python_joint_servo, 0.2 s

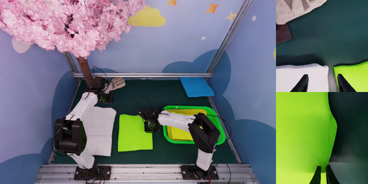R joints 49 107 72 -47 5 48, 244 -42 26, 13 3 -99, 1 -100 -3, 11. L joints -5 96 80 -45 7 -1, 412 244 156, 47 -16 -87, -14 -98 11, 52. Camera -120 54 879, 64 -1 -77, 0 -100 1
right.servo_j([0.856, 1.863, 1.252, -0.822, 0.079, 0.834])
right.gripper.move(0.011)
left.servo_j([-0.091, 1.681, 1.399, -0.787, 0.119, -0.021])
left.gripper.move(0.052)

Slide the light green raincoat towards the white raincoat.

right.servo_j([0.860, 1.850, 1.259, -0.827, 0.101, 0.844])
right.gripper.move(0.028)
